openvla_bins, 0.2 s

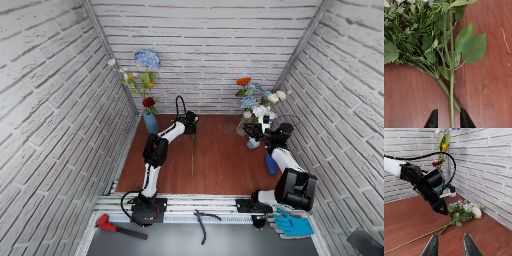R 307 -8 759, -88 -37 29, 47 -67 57, 22. L -8 26 1008, 16 19 97, 99 -4 -16, 21. Camera 894, 1 -63 -78

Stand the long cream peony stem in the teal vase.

128 128 128 128 128 128 62 128 128 128 128 128 128 61
